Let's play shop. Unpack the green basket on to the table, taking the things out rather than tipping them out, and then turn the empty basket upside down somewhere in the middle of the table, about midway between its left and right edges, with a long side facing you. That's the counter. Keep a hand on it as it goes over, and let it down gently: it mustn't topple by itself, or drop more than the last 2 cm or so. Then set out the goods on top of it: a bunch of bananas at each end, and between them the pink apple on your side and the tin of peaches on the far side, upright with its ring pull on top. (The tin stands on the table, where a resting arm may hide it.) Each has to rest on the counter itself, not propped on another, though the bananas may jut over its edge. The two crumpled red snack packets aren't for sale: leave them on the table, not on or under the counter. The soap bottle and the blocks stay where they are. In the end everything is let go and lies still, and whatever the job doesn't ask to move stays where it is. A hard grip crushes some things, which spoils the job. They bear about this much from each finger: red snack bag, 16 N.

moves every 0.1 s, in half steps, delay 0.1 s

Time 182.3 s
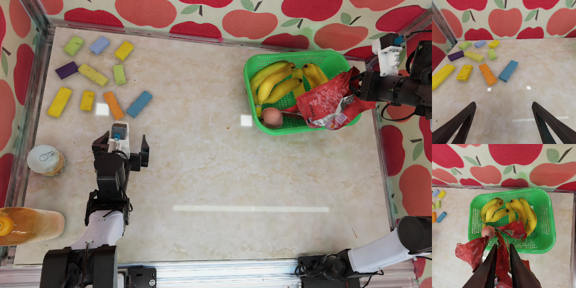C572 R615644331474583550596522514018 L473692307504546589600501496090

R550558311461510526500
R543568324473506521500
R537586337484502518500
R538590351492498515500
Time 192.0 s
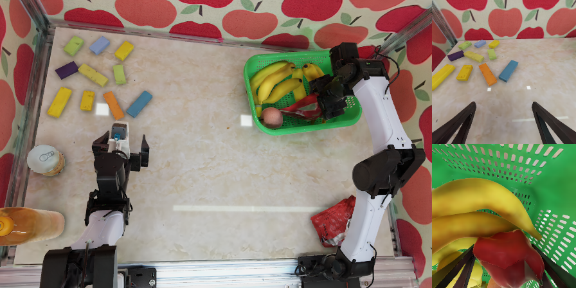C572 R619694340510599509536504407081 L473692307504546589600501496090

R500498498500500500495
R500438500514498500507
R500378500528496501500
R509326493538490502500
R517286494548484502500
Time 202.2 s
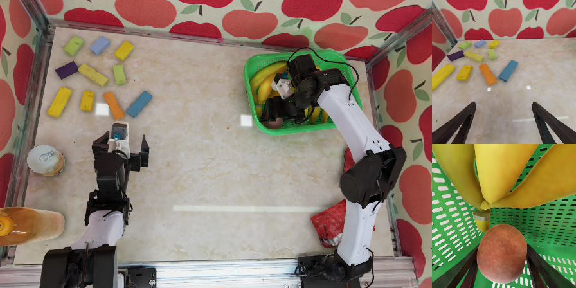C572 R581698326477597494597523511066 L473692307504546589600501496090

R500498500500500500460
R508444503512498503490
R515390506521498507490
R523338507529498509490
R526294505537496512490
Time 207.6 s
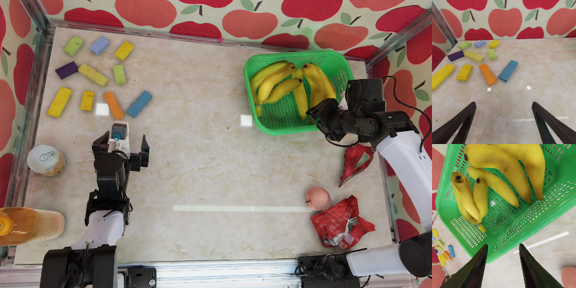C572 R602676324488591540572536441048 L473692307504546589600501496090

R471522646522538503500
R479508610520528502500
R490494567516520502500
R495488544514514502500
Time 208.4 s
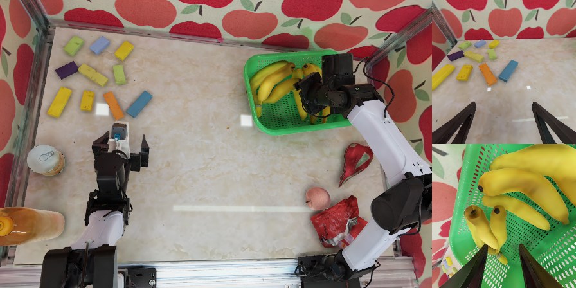C572 R597682345495588548559541431048 L473692307504546589600501496090

R493496521508504499500
R496500514
R499500506
hold
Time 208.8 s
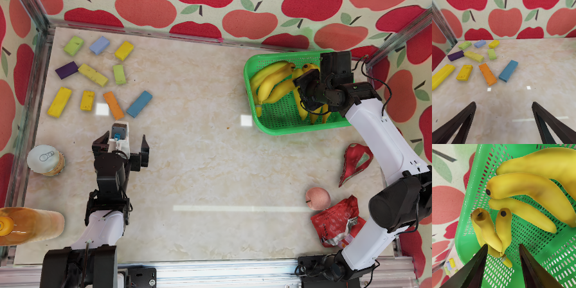C572 R596681348496586551558544431048 L473692307504546589600501496090

hold
hold
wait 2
R500536518504500502500
R500572536507500505500
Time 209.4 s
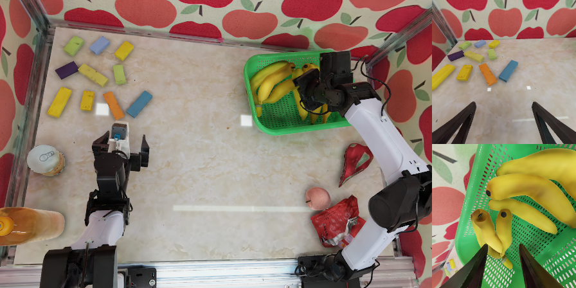C572 R596681348496586552558544431048 L473692307504546589600501496090

R500592548506498503500
R499600546
R502570538
R502532534505498505500
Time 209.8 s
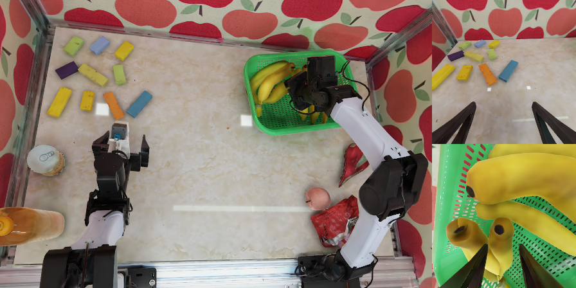C572 R596695354496585552558545432048 L473692307504546589600501496090

R501506522506498503500
R500498514
R499492510
R499492506
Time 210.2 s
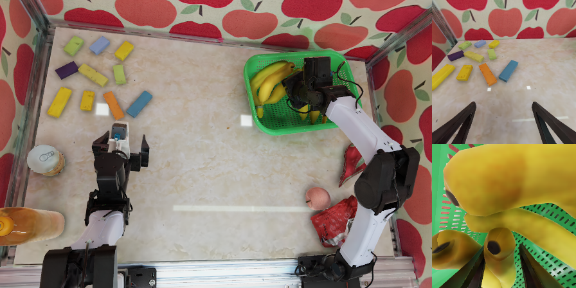C572 R596699357496584554557546432048 L473692307504546589600501496090

R500494504
R500494504
R500494504
R500496502
hold
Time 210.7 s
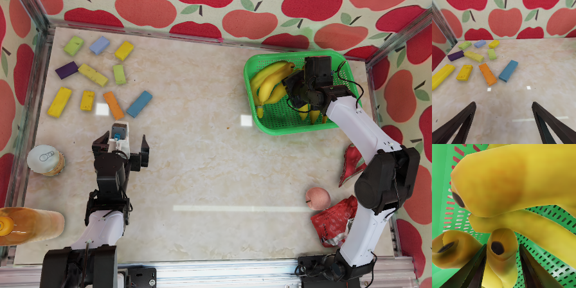C572 R596698358495584554557547433048 L473692307504546589600501496090

hold
hold
hold
R500500498498500500460 L499444494495480495500
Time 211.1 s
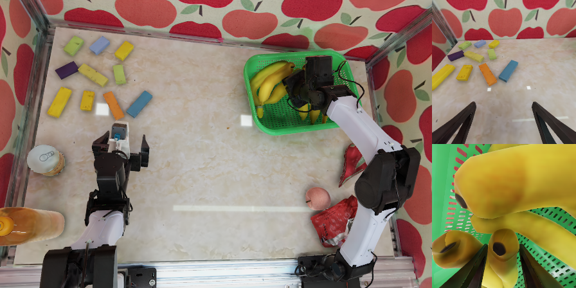C572 R596698358495584555558547433048 L473692307504546589600501496090

R500500498498500500460 L496386485491460493500
R502446482498498500463 L471364476487438488500
R502392466498496500464 L440388463480420486500
R502342452498494500464 L401488436460408483500
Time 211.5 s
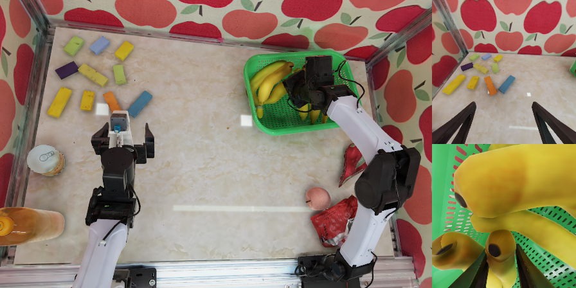C572 R596698357495585553558546433037 L475669309493540591599496509090

R500296446502492500490 L381552418448404482500
R476296427502482498490 L374566411452406482500
R453328402495472495490 L373546415462406483500
R416404371485460492490 L370532420467404486500
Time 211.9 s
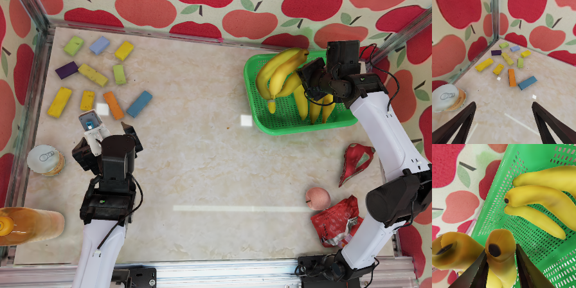C572 R595670352492583556561548437037 L460671301463558572586492551090

R382462359477450489490 L374526421471406487500
R366496353477444487490 L382524422473410487500
R368508356477444487490 L390522421473414487500
R377506361481446488490 L417516432477432491500
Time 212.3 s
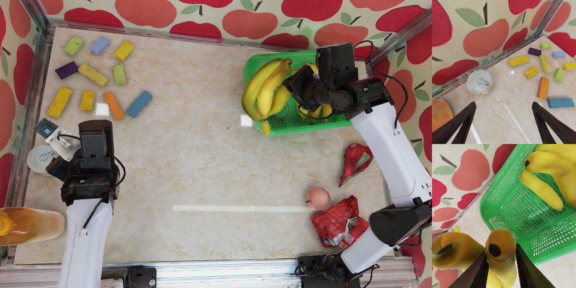C572 R576662334483587547578541452037 L441674293443570542555494583090

R381496367485446490490 L440510441481448494500
R383492367485446490490 L467506454486468498500
R383490367485446490490 L480502465488480501500
R383488367487446490490 L487500474492486503500
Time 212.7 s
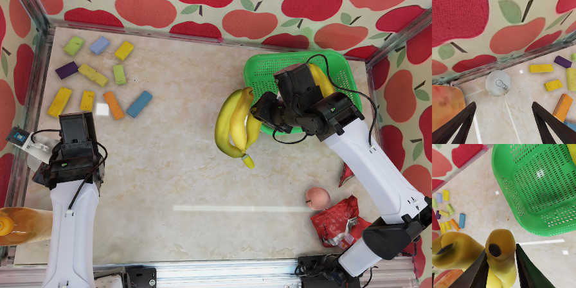C572 R555664315476591533591533474036 L432676288439575524534498594090

R382490375487446490490 L488498480491490505500
R384514376484446486490 L488496482493492505500
R386534376480446484490 L488496482491492505500
R398566375478446479490 L489496487494494503500
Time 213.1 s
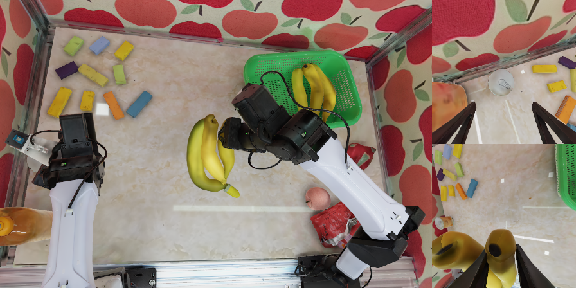C572 R532661296470592523595531502036 L432676287438576521531499595090

R407582378478446479490 L491498491496496504500
R422606388478446479490 L495500493
R429618397480448482490 L498500496
R440626410480452482490
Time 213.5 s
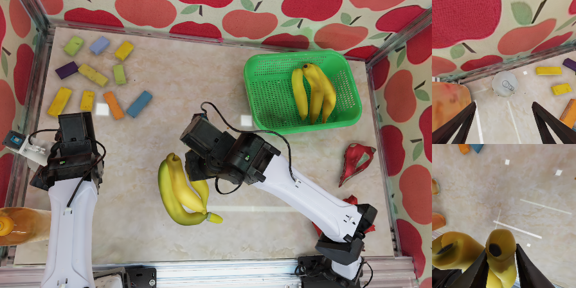C572 R516675279474596506593524527036 L431676285436575518529502596090

R443624421484456484490
R460606447486470486490
R480590467489482489490
R494558483491492491490
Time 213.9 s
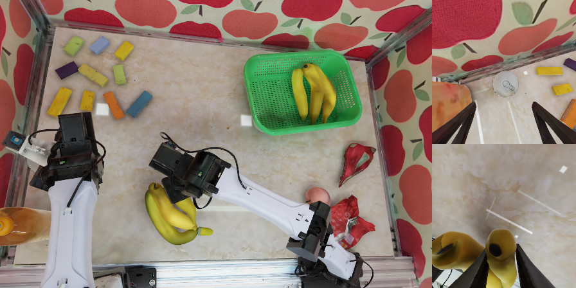C572 R508695268484598493588518544036 L431676285436575518529502596090

R499536490495496493490
R501518490496498496490
R503508490
R505508491
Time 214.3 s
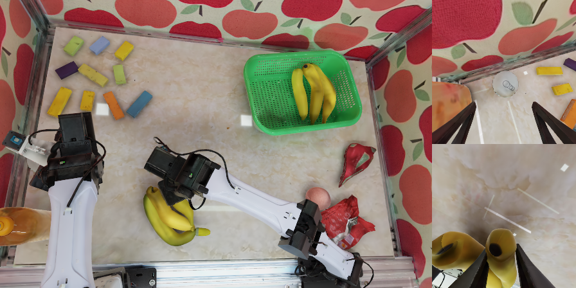C572 R507701267486599491587517546036 L431676285436575518529502596090

R507508491496500496490
R507508493496500496490
R507508493496500496490
R509508493496500496490
R509508493496500496490
R509508493
R509508493
R509508495
R507506495
R507506495
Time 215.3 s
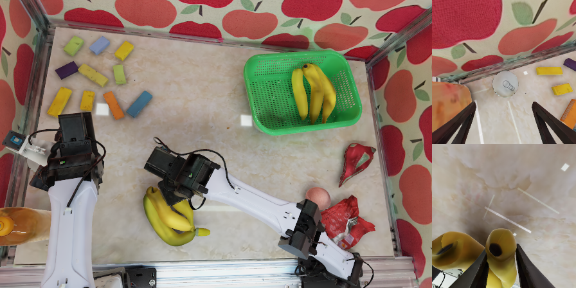C572 R507701267486599491587517546036 L431676285436575518529502596090

R504506496
R504506496
R504506496
R502506498
R502506498
R502504498
R502504498
R502504498
R502504498
R502504498
R502504498
R502504498
R502504498498500498514
R502504498498500498507
R502504498498500498506
R498494502
R493488505
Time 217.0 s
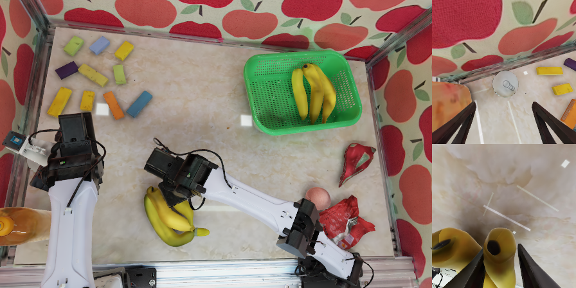C572 R508703266488599489588516545044 L431676285436575518529502596090

R496488504
R495488505
R503430508507500511500
R512374516510500519500
R549348544520498518500
R578330574530496518500
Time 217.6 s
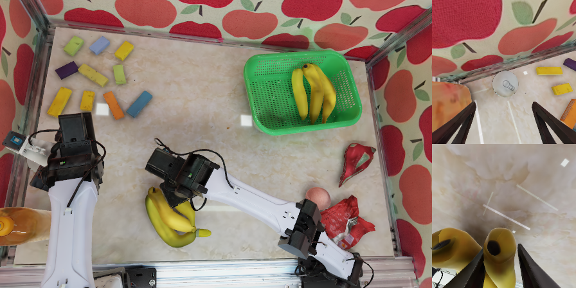C572 R510699266489599488588516545043 L431676285436575518529502596090

R609352605539496511500
R625388623544496501500
R632420624547494493540
R629430624550490490540
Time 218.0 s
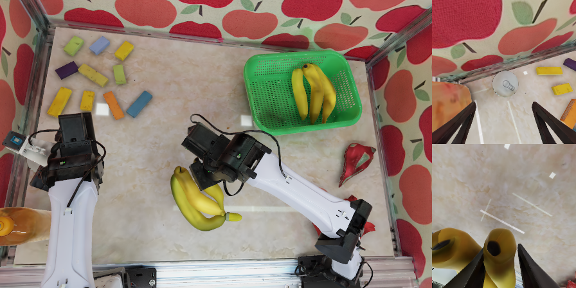C572 R527681279487599500588511546053 L431676285436575518529502596090

R626426627551488492526
R624416631553488494506
R627426634549488496500
R629436634547488497500
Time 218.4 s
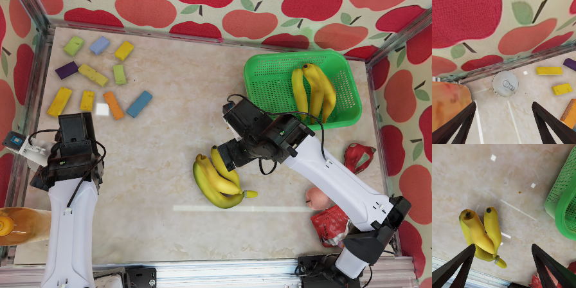C572 R550676296494599516588497548088 L431676285436575518529502596090

R630458632538488498500
R628470632534488500500
R623476633532488502500
R620478631530488503500
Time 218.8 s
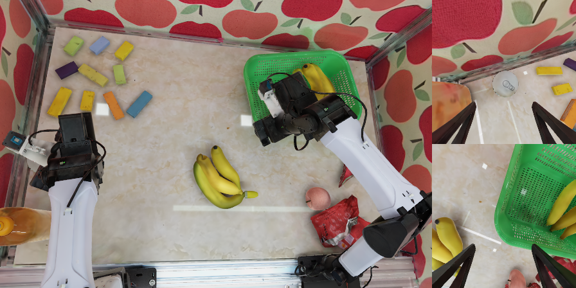C572 R574675315498597525587490548088 L431676285436575518529502596090

R618482631528486505500
R616492630524486505500
R613496636524484505500
R613492638526484503500
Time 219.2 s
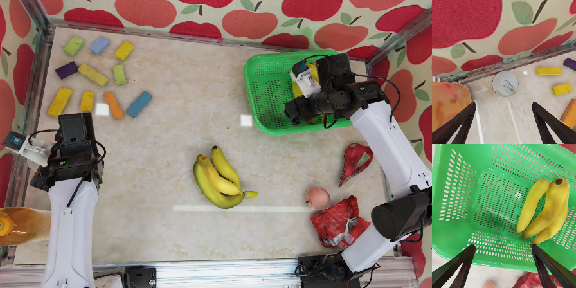C572 R597678332498595530588487547088 L431676285436575518529502596090

R609486634526484503500
R606484627526486501500
R577482600522486503500
R552482569516488502500
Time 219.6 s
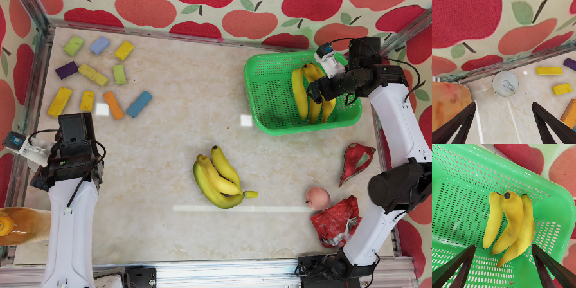C572 R618681351496593537587485547088 L431676285436575518529502596090

R520478537512488501500
R497474522510490501500
R490474513510492501500
R492472515510494501500
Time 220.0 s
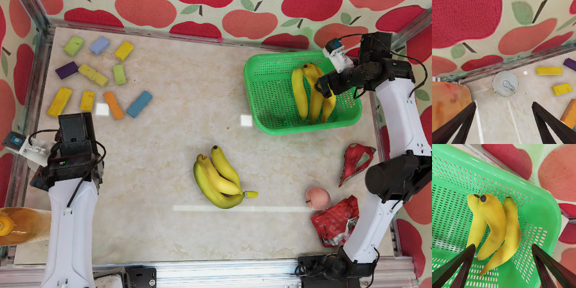C572 R624682356495593538586485549088 L431676285436575518529502596090

R492474517512494501500
R492474517512496501500
R492476517510496501500
R494476515510498501500
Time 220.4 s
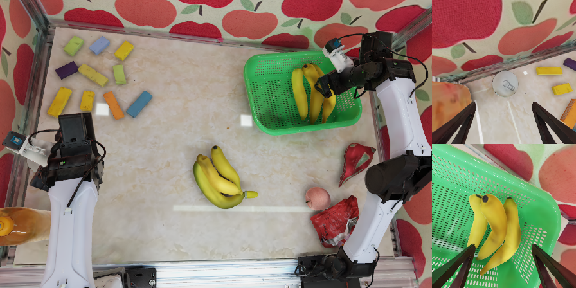C572 R623681356495592538585485550088 L431676285436575518529502596090

R496480514510498501500
R497496506
hold
hold
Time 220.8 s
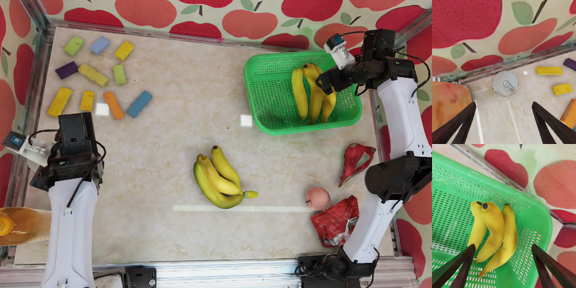C572 R623679358494591542585483550088 L431676285436575518529502596090

R500496496
R500492498
R500492498
R500490498
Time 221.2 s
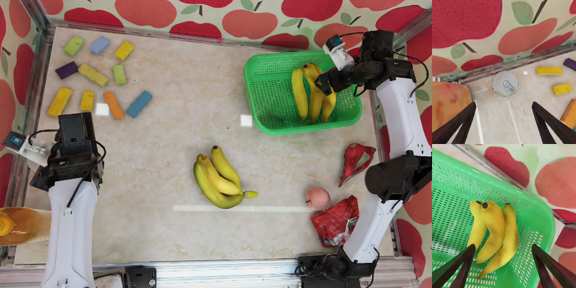C572 R623680358494591541585483550088 L431676285436575518529502596090

R500490498
R500490498
R500490498
R500492498
R500496500
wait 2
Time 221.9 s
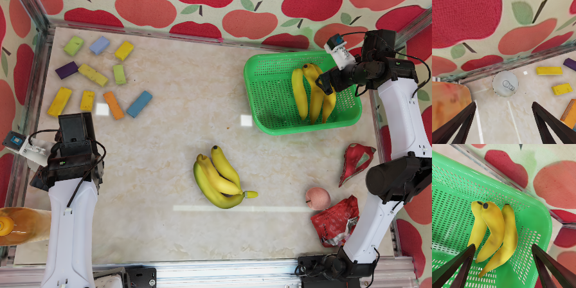C572 R623679358494590542585483550088 L431676285436575518529502596090

hold
hold
R505542505 L560498501497514494475
R509580509 L620494504491526487475
R512602516 L669492502488536480488
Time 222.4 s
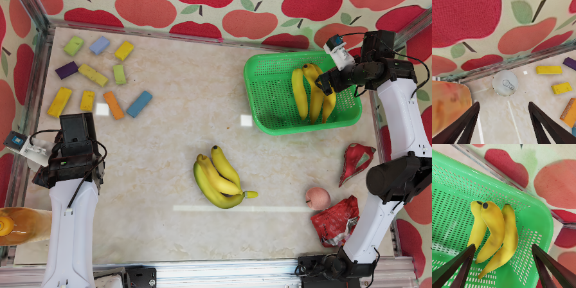C572 R623681357493591541585483550088 L434676285437575520532502595071

R515594528 L684490497485538476500
R516564536508500499500 L676490492485534476500
R512560532 L674492490485532476500
R512560518 L675506488480532478500
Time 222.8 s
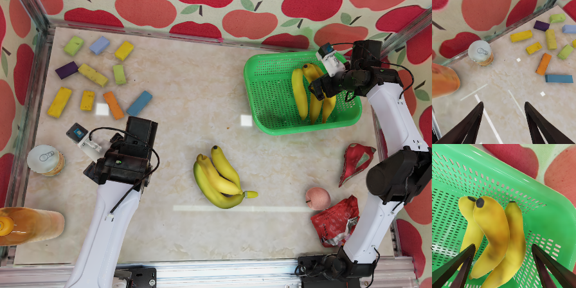C572 R623690359493590543584482551088 L465674288452582531556502583065

R511558507 L675518488478532477500
R512552503494502501500 L675530488478532479500
R512548501494502501500 L676532490478532479500
R512548501494502501500 L672532494480532480500
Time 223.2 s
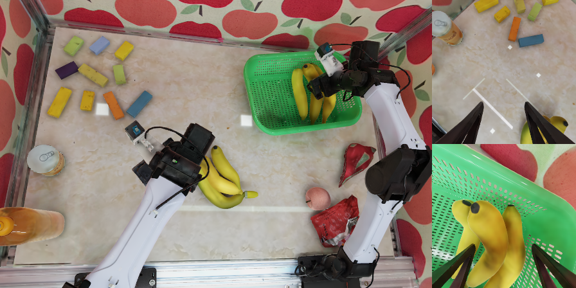C572 R623692361493589545584481551088 L495676287469589533573500568065

R512548499492502501500 L666532495482530480500
R510544497492502499500 L627526495484524484500
R506528497 L595520497487516486500
R502506498 L552512500493508491500
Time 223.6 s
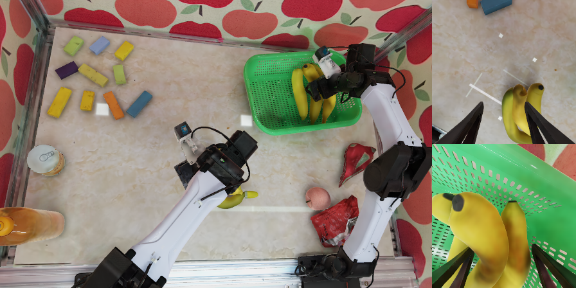C572 R624698361493591542585483550088 L519680286483594530584498554065

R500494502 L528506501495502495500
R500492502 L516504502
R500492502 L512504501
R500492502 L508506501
